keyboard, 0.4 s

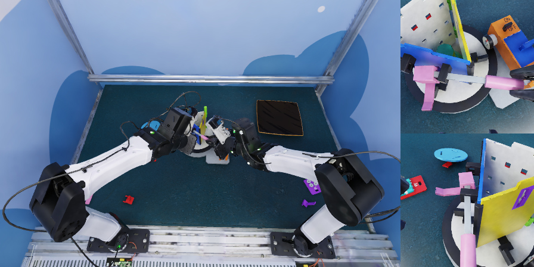R 34 712 458, -69 51 51, 60 2 80, 12. L -40 680 446, 33 76 56, 87 -2 -49, 28. Camera 847, 0 82 57, 100 0 0

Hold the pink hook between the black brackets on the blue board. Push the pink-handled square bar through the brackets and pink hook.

R> f1 z15
